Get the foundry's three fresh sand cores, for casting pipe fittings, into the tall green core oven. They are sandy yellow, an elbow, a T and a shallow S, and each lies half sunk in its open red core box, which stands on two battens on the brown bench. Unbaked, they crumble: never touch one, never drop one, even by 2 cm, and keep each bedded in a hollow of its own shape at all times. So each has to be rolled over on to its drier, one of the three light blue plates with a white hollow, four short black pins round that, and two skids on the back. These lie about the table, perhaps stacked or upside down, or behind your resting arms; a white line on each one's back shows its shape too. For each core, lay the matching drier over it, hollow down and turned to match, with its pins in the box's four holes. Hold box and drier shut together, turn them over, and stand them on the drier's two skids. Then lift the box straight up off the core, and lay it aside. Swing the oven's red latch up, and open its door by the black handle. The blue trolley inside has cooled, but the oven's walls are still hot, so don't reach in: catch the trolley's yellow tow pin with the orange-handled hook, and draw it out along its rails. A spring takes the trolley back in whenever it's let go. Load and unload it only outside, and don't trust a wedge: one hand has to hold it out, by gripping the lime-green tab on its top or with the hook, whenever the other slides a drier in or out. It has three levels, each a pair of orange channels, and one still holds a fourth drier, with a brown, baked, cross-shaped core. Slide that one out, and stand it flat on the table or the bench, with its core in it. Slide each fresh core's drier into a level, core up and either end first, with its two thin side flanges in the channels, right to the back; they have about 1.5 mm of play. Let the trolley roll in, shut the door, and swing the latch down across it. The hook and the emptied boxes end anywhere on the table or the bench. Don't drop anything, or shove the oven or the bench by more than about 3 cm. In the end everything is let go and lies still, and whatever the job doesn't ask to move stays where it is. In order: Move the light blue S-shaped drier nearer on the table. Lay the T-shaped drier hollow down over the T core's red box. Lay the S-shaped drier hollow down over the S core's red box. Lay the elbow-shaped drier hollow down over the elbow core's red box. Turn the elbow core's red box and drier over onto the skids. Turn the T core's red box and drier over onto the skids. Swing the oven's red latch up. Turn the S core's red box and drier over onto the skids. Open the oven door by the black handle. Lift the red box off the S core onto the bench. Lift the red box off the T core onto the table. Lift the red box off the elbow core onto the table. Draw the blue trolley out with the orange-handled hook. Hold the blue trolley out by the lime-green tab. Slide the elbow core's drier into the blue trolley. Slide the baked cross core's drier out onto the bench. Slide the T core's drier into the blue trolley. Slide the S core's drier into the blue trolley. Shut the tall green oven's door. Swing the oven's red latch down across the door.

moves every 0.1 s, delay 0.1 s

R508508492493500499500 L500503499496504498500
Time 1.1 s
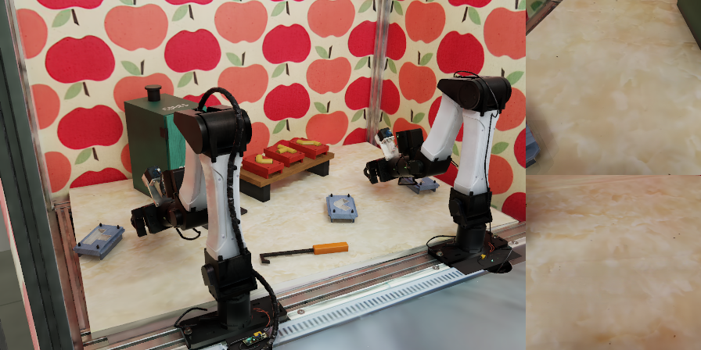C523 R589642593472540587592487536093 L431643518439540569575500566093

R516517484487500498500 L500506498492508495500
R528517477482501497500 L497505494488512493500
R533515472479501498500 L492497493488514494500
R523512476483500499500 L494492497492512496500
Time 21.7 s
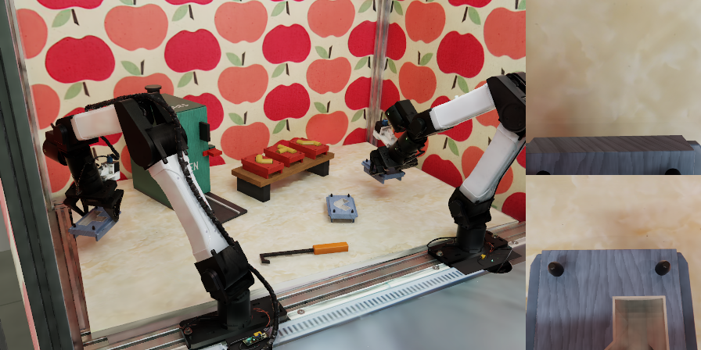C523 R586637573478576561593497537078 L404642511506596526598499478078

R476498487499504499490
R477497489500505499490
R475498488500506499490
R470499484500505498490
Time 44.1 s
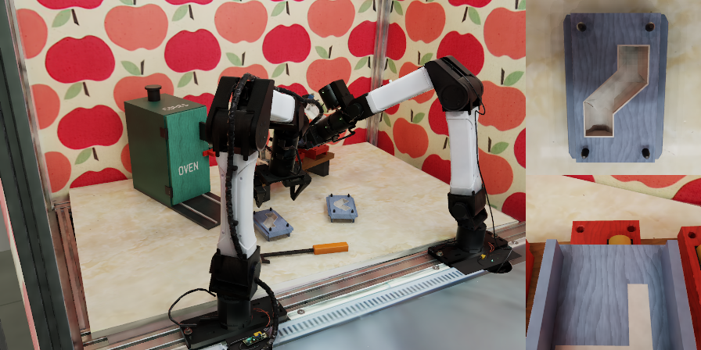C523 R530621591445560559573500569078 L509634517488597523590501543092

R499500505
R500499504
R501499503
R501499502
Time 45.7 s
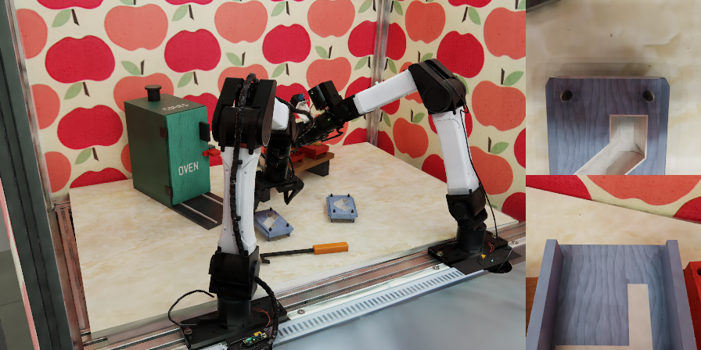C523 R524622598445558560574500567078 L506642527489596525590499544092

R489509501499497498490 L495524512
R490509500500497498490 L494524509
R491508501500497499490 L494522507499500500500
R493504500 L496518504
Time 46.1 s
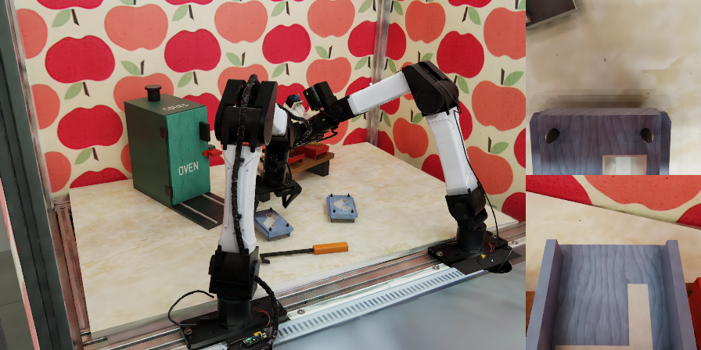C523 R520623601445558560574500567078 L505647531489596526590499543092

R494502499 L496518500
R495503497 L495519498497500500500
R495505497 L494520497496500500500
R495508496 L494520497496500500500
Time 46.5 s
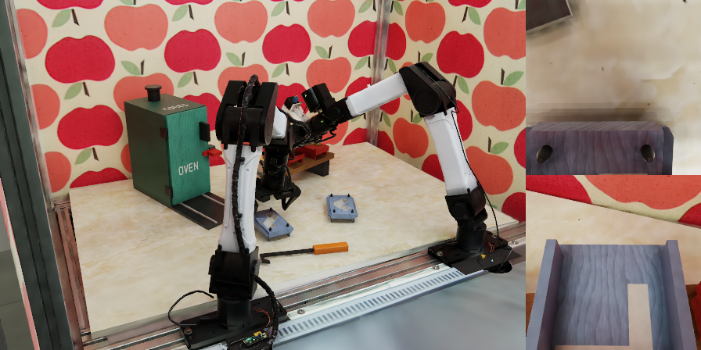C523 R520625602445558560574500567078 L505649532489596526590499543092

R497510495500497498490 L495517497497500500500
R498511494500497498490 L496514497
R499511494500498498490 L496512497
R499510494500498498490 L496511497
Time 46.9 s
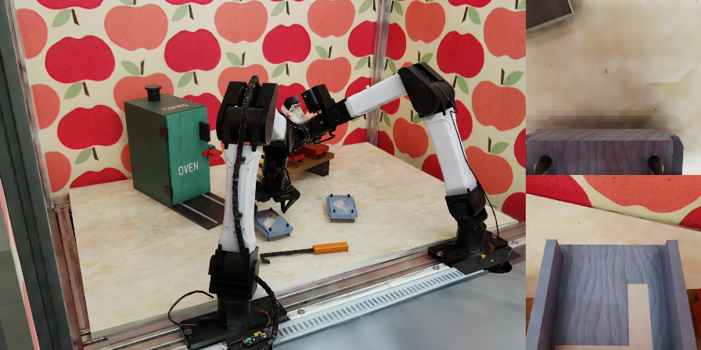C523 R519625603445557561574500567078 L504651533488596525590499544092

R500511494499498498490 L496511497
R500512494499497497490 L497510497
R500513493499497497490 L499507498
R500513493499497497490 L501503499
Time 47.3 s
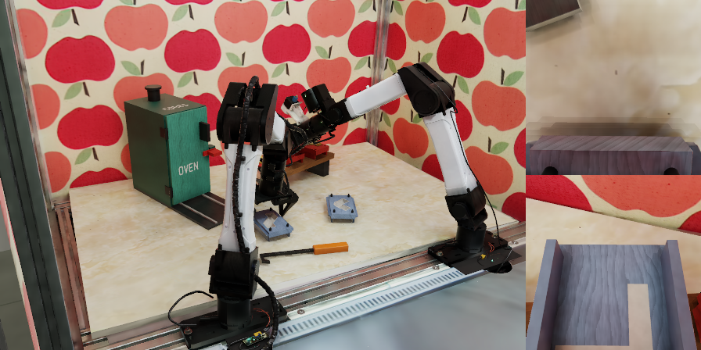C523 R519625603444556561574500567078 L503653532488596524590501544092

R501511494499498497490
R500508495
R499503496
R499501497
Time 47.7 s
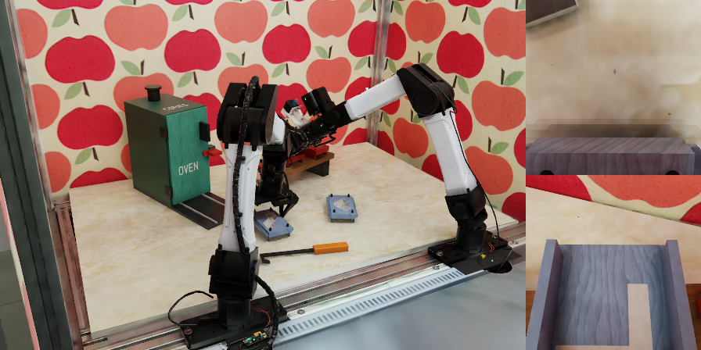C523 R519627602445558561574499568078 L503654532488597523590500544092

R499501498
hold
hold
hold
R500502500 L500499500500500500477
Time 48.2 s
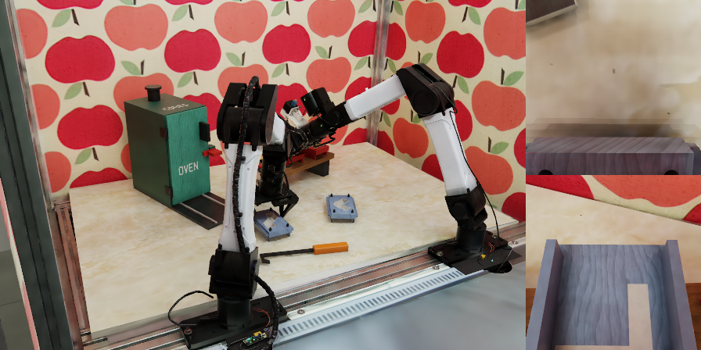C523 R519628602445558560573498568078 L504654532489597523590500543092

R499503500500499501490 L500499500500500500477
R500505500 L500500499500500500487
R500506500 L500499500500500500492
R499506502 L499500499499500501492
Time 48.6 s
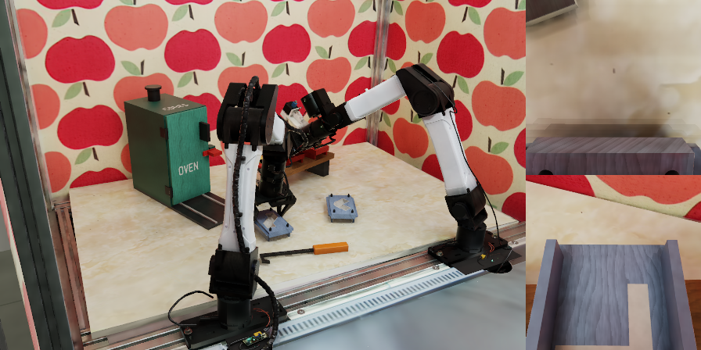C523 R519629601445558560573499569078 L504654532489597523590500543078

R499505502 L499500497499500501492
R498504503 L499489498
R499505503 L499481498500500500490
R499506503 L499475499
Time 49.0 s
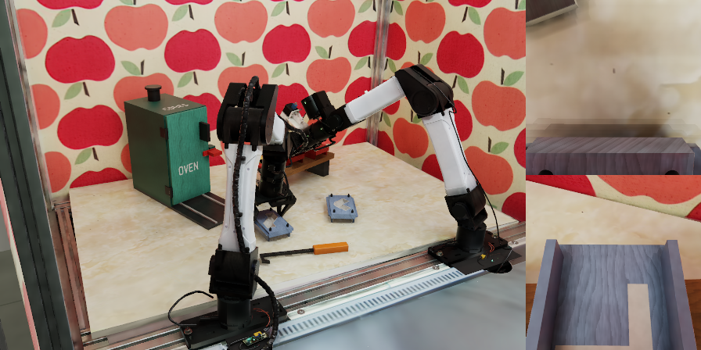C523 R519630601444557560572499569078 L504654532489597523590500543078

R499506502 L500472501
R500507502 L500469502
R501509501 L501468503504500500490
R501509501498500499490 L501468503503500500490
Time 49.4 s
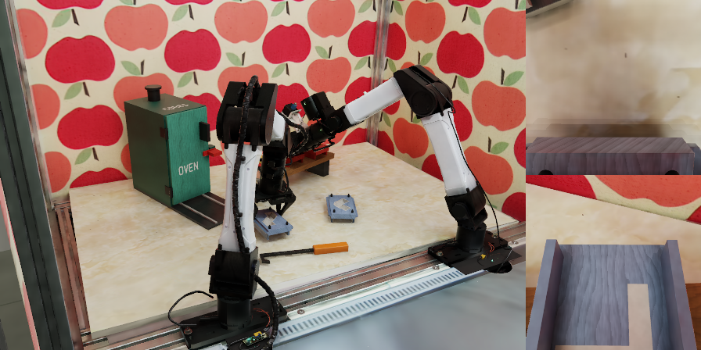C523 R518630602443556560572499569078 L503652530488597519590503543078

R502510501 L501471504503500500490
R501506501 L501472506504501499490
R501503501 L502474506505501499490
R501503501 L502473508505500499490
